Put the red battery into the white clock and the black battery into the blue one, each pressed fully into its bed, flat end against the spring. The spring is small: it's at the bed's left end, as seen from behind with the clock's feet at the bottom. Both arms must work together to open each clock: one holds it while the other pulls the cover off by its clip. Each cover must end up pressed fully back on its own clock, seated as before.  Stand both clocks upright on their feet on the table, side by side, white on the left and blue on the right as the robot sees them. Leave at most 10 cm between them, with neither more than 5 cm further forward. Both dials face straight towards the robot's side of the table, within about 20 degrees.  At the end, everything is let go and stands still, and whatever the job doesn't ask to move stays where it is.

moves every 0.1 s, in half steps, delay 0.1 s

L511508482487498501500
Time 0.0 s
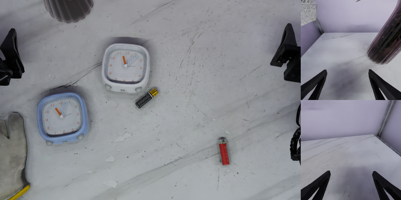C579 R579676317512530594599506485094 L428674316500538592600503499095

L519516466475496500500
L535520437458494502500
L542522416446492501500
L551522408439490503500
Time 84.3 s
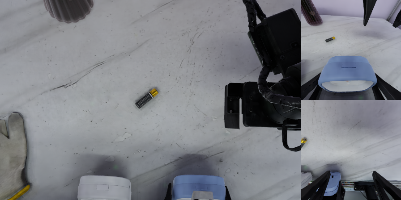C579 R549668276499600501600501496095 L523681246506545589600496495093

L499468498
L499452498
L499448498487500503500
L494454498476500506500
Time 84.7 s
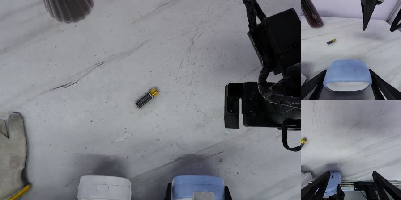C579 R549668276499600501600501496095 L523675246506545589600496495094

L491462494456502511500
L488466489438504515500
L480462489430508515500
L471460492426510514500
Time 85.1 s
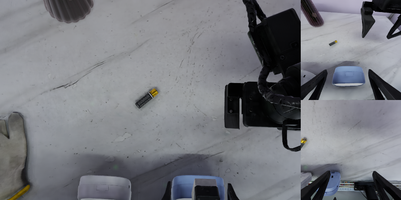C579 R549668276499600501600501496095 L522665248505562578600496497094

L446476509427514510486
L432490524430518507486
R499498498 L408514536432520507475
R497498495498500501500 L401530540432524507482
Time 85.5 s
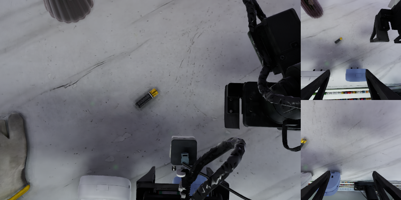C579 R549668276499600501600501496095 L509657256505583556600496498072

R483490469485502500500 L399538540430524507473
R469482444473506501500 L403538541429524504482
R443470411458508502500 L410546543429524502481
R424460385446512501500 L414558546429524502489
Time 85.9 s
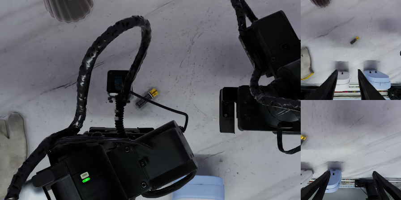C579 R545667272499600493600500497095 L488660269501596529600499499041

R409468371441512503500 L425560541438520500493
R402478369439512505500 L439560538447516499500
R412500378443510504500 L471542524464512495500
R419514390448510503500 L494524517479506493500
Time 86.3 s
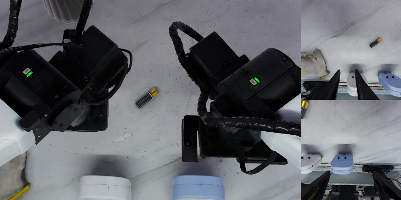C579 R528665255498595469600502498095 L471667279498600504600503499035

R449510425465508501500 L517512505489506493500
R475504454477504500500 L525508498493504494500
R494496476488504499500 L528510497493504494500
R502496484490504497500 L523512498493504494500
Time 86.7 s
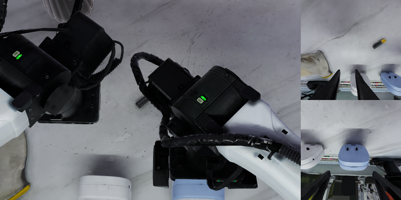C579 R522667247497591458600502497095 L471667279498600503600502498035

R502496484490504497500 L523512500493502494500
R504496485490504497500 L523512500493502494500
R504496485492504498500 L523512500493502494500
R505496487492502498500 L523512500493502494500
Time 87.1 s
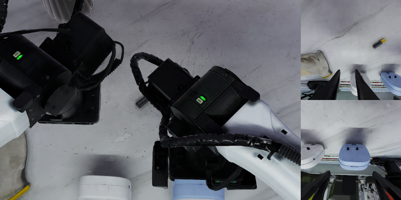C579 R521667247496590458600503496095 L471667279498600503600502497035

R505498489494502498500 L521512499493502494500
R504498491 L515508500495502495500
R503500495 L510504501
L507500504
